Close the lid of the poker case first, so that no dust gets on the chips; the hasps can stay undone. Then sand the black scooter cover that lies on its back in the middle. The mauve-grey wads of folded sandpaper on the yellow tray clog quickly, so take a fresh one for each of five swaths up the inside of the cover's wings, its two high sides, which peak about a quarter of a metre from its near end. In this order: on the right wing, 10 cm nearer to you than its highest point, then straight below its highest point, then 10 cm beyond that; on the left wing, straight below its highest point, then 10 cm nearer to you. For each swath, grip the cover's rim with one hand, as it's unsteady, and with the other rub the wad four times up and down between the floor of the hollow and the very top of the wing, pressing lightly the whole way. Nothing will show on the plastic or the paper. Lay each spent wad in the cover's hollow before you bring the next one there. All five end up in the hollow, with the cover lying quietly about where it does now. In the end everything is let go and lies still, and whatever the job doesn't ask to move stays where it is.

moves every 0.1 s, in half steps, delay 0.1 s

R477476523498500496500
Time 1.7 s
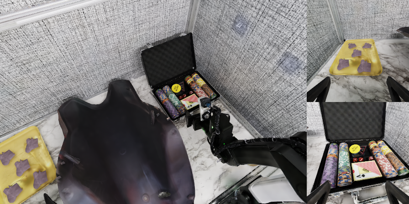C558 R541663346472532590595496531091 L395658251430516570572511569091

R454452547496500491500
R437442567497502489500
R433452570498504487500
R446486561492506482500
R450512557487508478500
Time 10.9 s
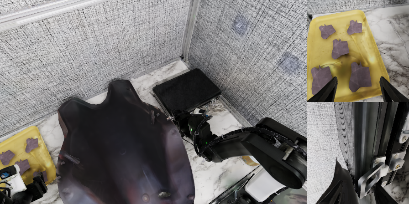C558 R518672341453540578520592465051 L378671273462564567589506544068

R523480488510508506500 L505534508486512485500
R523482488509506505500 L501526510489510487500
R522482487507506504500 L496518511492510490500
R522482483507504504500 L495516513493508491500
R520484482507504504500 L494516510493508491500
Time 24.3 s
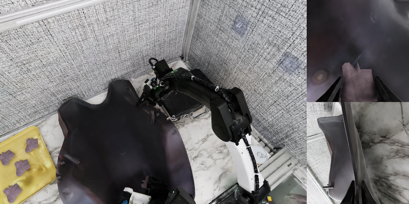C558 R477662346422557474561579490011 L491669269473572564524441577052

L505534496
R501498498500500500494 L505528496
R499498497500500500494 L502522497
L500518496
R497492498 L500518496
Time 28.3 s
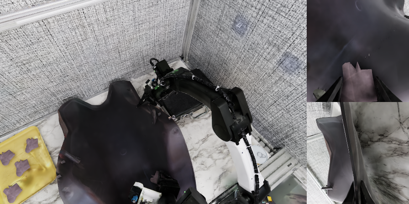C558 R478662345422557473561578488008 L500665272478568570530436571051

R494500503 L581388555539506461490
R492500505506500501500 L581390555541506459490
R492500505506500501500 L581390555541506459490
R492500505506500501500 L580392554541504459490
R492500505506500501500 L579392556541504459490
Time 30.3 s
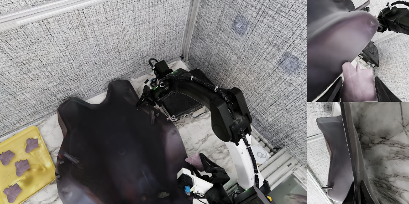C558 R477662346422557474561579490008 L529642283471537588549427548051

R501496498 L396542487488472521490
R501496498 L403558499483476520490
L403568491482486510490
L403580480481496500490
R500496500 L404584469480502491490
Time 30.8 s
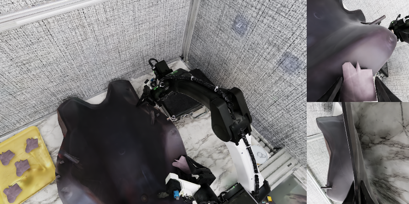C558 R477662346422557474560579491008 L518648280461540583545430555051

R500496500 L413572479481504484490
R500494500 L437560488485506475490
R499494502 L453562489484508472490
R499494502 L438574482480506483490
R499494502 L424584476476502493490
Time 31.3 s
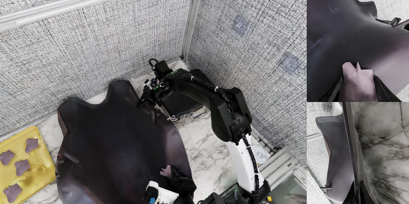C558 R477663346422557474561579491007 L509656276472549583536425556051

R499494502 L430592473473502495490
R497494501 L447590476473504491490
R497494501 L445598475468502495490
R497494501 L443608471464500498490
R499494502 L439620466459498503490
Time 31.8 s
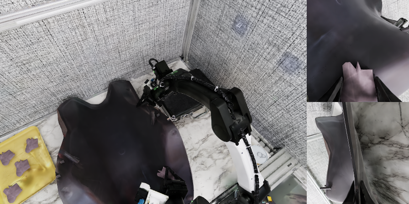C558 R477663346422557474561579491007 L506658275483552584526420554051

R499494502 L436634462453496505490
R499494502 L436632462453496509490
R497494501 L436632462455496513490
R497494498 L436630460455498517490
R497494498 L436630460455498517490
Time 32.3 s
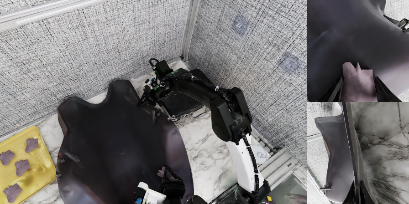C558 R477663346422557474561579491007 L506659275487553584521419555051

R497496498 L436630460454498519490
R497496498 L436630460454498519490
R497496498 L436630460456498520490
R497496498 L436630460456498520490
R497496498 L436630460456498520490
R498496499 L436630460456498520490
R497496498 L436630460456498520490
R498496499 L436630460456498520490
R498496499 L436630460456498520490
R498496499 L500500500500500500490
R498496499
R498496499 L496506500
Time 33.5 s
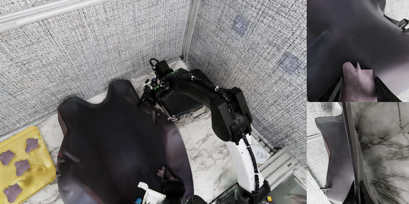C558 R477662346422557474561579491007 L506658275487553584520419555051

L493510500
L493512500
L493512500
L490506494
L484500488
L486500489
L486500489
L484504491
R504500505 L484506491
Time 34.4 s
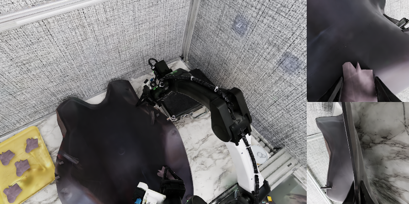C558 R476662346422557474560579492007 L506658275487553584520419555051

R505502503 L484506491
R504502505 L484506491
R504502505 L484508491
R505502503 L486510492
R503502502 L488512493
L491508495
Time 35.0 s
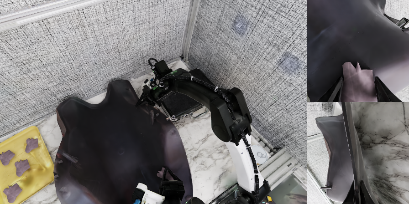C558 R476662346422557474560579491007 L505657274488554583520419555051

L494506499
hold
hold
hold
L483510501497494517490
L468522502494490534490
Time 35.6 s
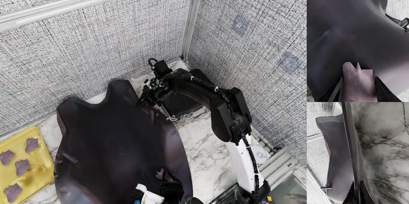C558 R476662346422557474560579491007 L505658273487555583521420556051

L462548494488494532490
L465570489479498527490
L469574486477502519490
L470572487478502510490
L478566487480502502490
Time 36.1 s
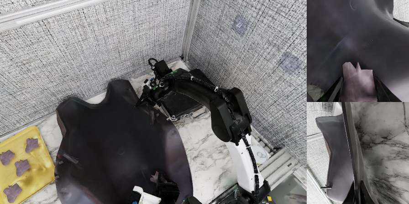C558 R476662346422557474560579491007 L499665272479559578527427563051

L484564488480502498490
L488564488480500495490
L483556490480496495490
L474548489480490498490
L462542482477488503490
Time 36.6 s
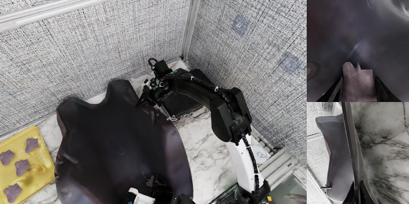C558 R476662346422557474560579491007 L495673269480567572525433570051

L459542476477490507490
L461538475476492509490
L473530479482494508490
L488506493491496504490
L498482503499498502490
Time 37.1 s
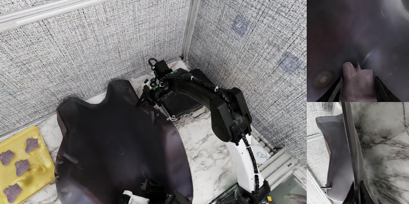C558 R476662346422557474560579491007 L490676267475572565522439576051

L498482503
L500484504
L502486508
L504486509
L504486509
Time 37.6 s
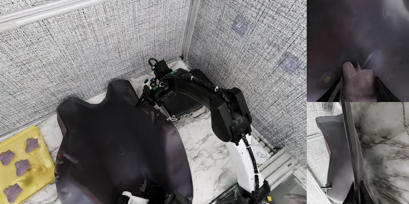C558 R476662346422557474561579491007 L489676266474573563523441578051

L504486509
L502488508
L501492505
L498496503
hold
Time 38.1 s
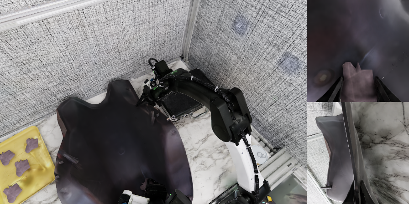C558 R476662346422557474561579491007 L490674267474573564522440577051

hold
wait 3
L508516498498502496490
L516532496495502492490
L541518510502506480490
L563504523508510470490
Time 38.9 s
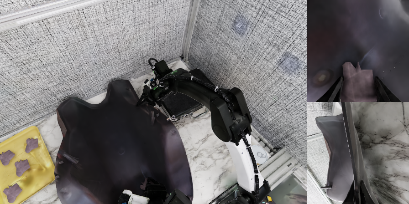C558 R476662346422557474561579491007 L491674268475573564521440577051

L558504523509510473490
L556478526514508476490
L556454531519508476490
L555434533522508478490
L555420533526508480490
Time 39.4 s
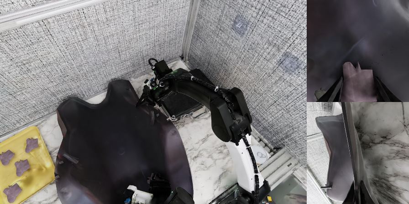C558 R477662346422557474561579491007 L497671272485571569515432572051

L557414534527508486490
L556416531526508492490
L556422526523508500490
L554428523520508505490
L548442517518506513490
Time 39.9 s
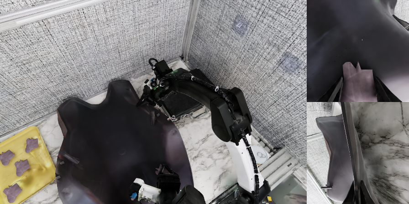C558 R477662346422557474561579491008 L505656277491561579512422562051

L544456512512506519490
L544474512509506528490
L544490512507504535490
L547502511505502542490
L547506507507500548490
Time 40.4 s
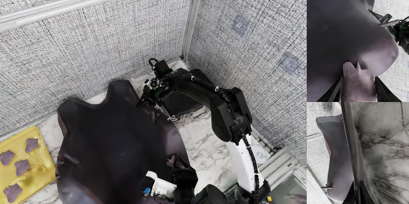C558 R477662346422557474561579491008 L514643281489551585520417552051

L547510511506500552490
L544516512506498557490
L546530520503498558490
L551540523503498558490
L518518497503492546490
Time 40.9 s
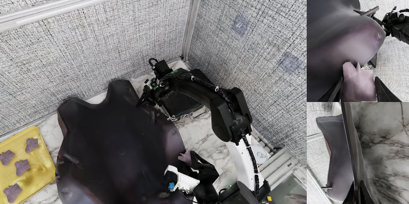C558 R477662346422557474561579491008 L525641285477542588540422548051

L482490468505486535490
L444500460498480527490
L427514466496474519490
L420524471494474515490
L433544484490478513490
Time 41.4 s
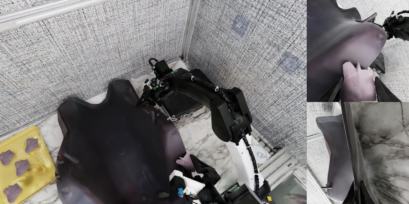C558 R477662346422557474561579491008 L522643282463538585549430552051

L442562496487482511490
L442574489486494501490
L442588477485504494490
L445588467484510484490
L459564476487512474490
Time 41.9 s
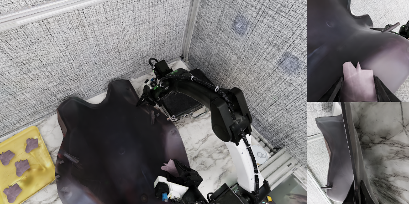C558 R477662346422557474561579491008 L509652278456542580545433559051

L473560486489514468490
L494556490492518463490
L493556484491516469490
L481560482487512478490
L483566481483510481490
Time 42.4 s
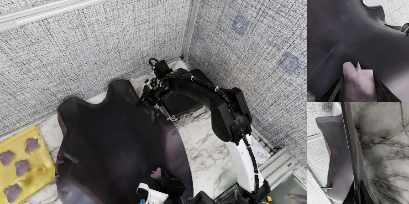C558 R477662346422557474561579491008 L500661274468552579536429561051

L492570482482512480490
L502560485485510477490
L506550485486508476490
L504554486484506479490
L500564481480504483490
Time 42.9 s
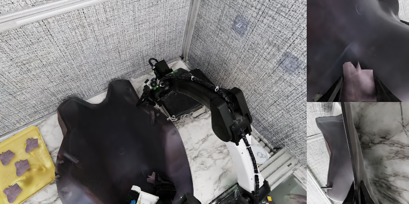C558 R477662346422557474561579490008 L497669272476561576529430566051

L487564478477498489490
L475560476476494493490
L464558467472492500490
L460556462471492506490
L462552459472494509490
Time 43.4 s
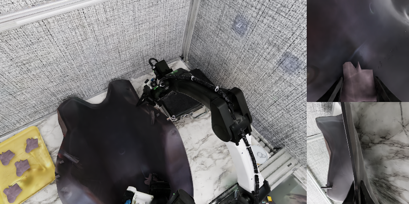C558 R477662346422557474561579490008 L493673271477568569522434572051

L472544465478498506490
L488516481489500503490
L500492493498500499490
L502490497
L504492498
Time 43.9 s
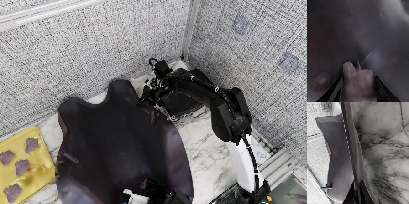C558 R477662346422557474561579490008 L490675268474572564521440577051

L505498499
L504504498
L504504498
L504502498
L504502498
L504502498
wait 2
L508518495495502497490
L514534492491506495490
L538520506499508483490
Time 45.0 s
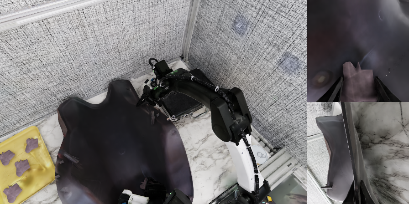C558 R477662346422557474561579491008 L490674268474572564520439577051

L559504521507510472490
L557502522510510476490
L555474528516510477490
L553450532520508477490
L550430534523506481490
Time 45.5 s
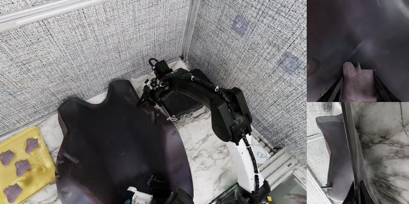C558 R477662346422557474561579491008 L496673270485572567516434574051

L556408540528508480490
L561396543531508483490
L557398541532506489490
L556406535530506497490
L556412531528506500490
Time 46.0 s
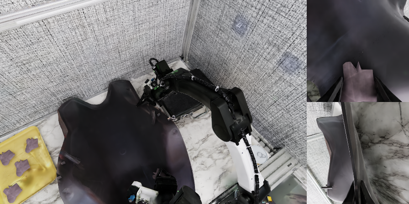C558 R477662346422557474561579491008 L503662275490566575514427567051

L549428524523506509490
L540444519518506517490
L536462517513504526490
L537478515510502534490
L539492513510500543490
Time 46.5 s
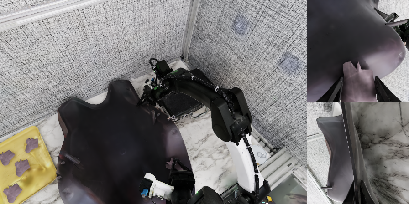C558 R477662346422557474561579491008 L514645280492554584517418554051

L540496512509498547490
L539504513509496552490
L536508517509494556490
L538520522508496558490
L540530526505496559490
